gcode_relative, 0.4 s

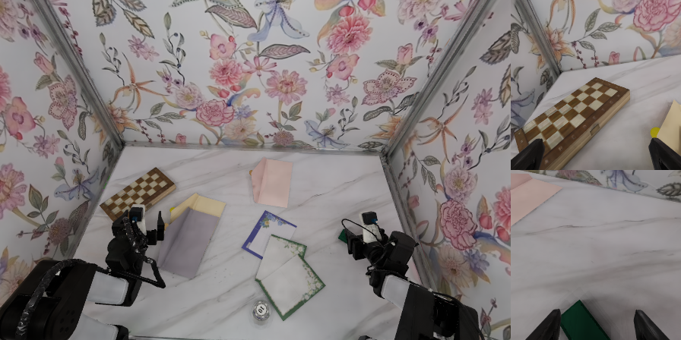R 357 -352 68, 86 18 -47, 24 -97 7, 65. L 356 324 110, 98 16 -15, 13 -97 -21, 94. Camera -41 -37 861, 62 2 -78, 5 -100 1

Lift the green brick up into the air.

T1 G91 G1 X-6.9 Y-14.8 Z-3.2 A-0.9 B5.7 C14.5 S64.0
